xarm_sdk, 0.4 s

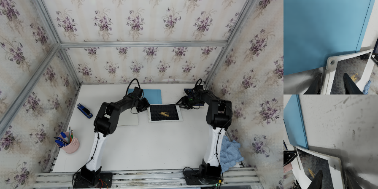R 486 -263 24, 24 65 -72, -10 -73 -68, 35. L 471 -22 23, 26 -61 -75, 19 -73 66, 33. Camera -129 56 882, 65 -3 -76, -3 -100 2
right.set_servo_cartesian([486.2, -262.8, 24.2, -136.7, -6.4, -13.8])
right.set_gripper_position(330)
left.set_servo_cartesian([471.4, -21.9, 23.1, 138.6, -4.2, 18.0])
left.set_gripper_position(307)

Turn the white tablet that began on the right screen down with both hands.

right.set_servo_cartesian([472.9, -250.2, 44.1, -123.2, -18.5, -6.4])
right.set_gripper_position(206)
left.set_servo_cartesian([465.5, -40.4, 44.8, 123.5, -18.1, 10.3])
left.set_gripper_position(204)
